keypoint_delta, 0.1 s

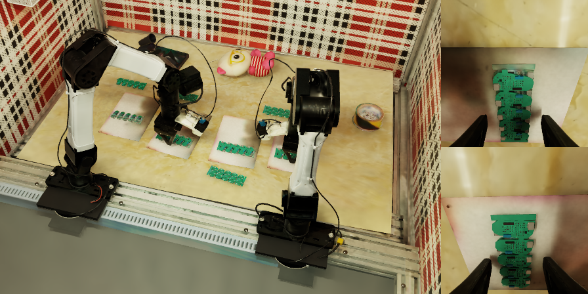R 219 1046 947, 1 100 -1, 24 1 97, 56. L -147 1041 1017, 1 100 1, -36 1 -93, 58. Camera 1068, 0 73 68, 100 0 0

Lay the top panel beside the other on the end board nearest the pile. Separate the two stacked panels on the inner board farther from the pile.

R500503500501499503498500492 L502508501498498504491501493
